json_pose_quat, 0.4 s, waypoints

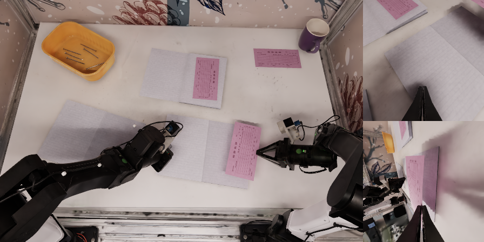R 233 -277 59, 21 81 -54, -14 -53 -84, 1. L 266 6 24, 44 -49 -75, -74 -67 0, 0. Camera -1 -3 854, 39 -4 -92, -2 -100 3
{"right": {"position": [0.233, -0.277, 0.059], "rotation": [0.473, -0.872, 0.112, -0.058], "gripper": 0.001}, "left": {"position": [0.266, 0.006, 0.024], "rotation": [0.144, 0.856, -0.380, 0.321], "gripper": 0.000}}

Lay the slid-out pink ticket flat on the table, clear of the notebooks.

{"right": {"position": [0.230, -0.282, 0.064], "rotation": [0.461, -0.878, 0.113, -0.055], "gripper": 0.000}, "left": {"position": [0.271, 0.000, 0.047], "rotation": [0.153, 0.847, -0.376, 0.344]}}
